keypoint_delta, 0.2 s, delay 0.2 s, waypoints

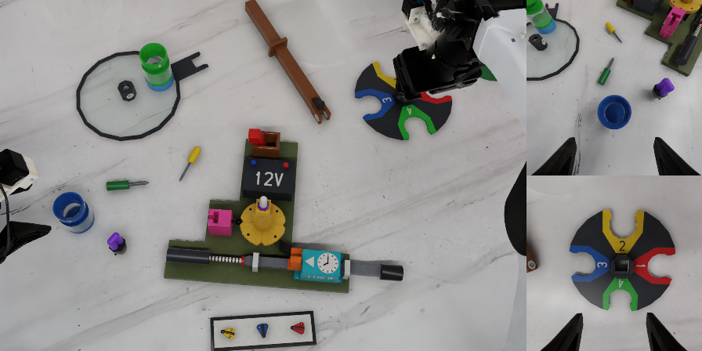R 251 759 492, -8 97 21, 96 2 29, 58. L -312 748 282, 61 71 35, 49 1 -87, 69. Camera 853, 1 91 41, 100 -1 0

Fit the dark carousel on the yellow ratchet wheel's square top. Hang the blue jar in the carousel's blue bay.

R503513511496499510506496510 L500500500502499497497500504
